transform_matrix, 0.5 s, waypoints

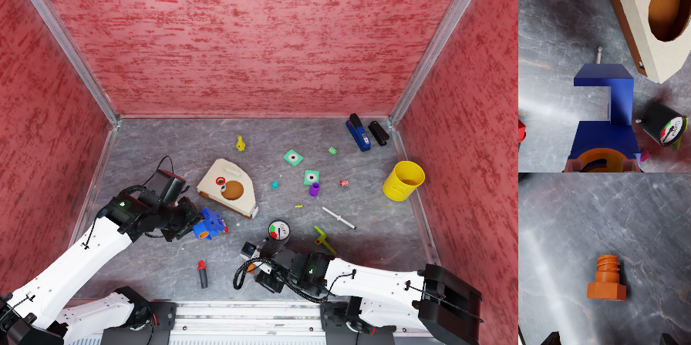R 120 -40 64, 23 50 -83, 90 -43 -1, 55. L 215 138 180, 27 -36 -89, 52 -73 45, 36. Camera -83 -38 924, 52 1 -85, 1 -100 -1
right matrix: 0.361 0.903 0.234 0.120 0.750 -0.430 0.502 -0.040 0.554 -0.006 -0.833 0.064; gripper: 0.055
left matrix: 0.814 0.516 0.266 0.215 0.581 -0.730 -0.360 0.138 0.008 0.447 -0.894 0.180; gripper: 0.036

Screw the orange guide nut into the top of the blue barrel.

right matrix: 0.384 0.875 0.293 0.131 0.704 -0.483 0.520 -0.015 0.597 0.007 -0.802 0.020; gripper: 0.054
left matrix: 0.814 0.516 0.266 0.215 0.580 -0.730 -0.360 0.138 0.009 0.448 -0.894 0.180; gripper: 0.000
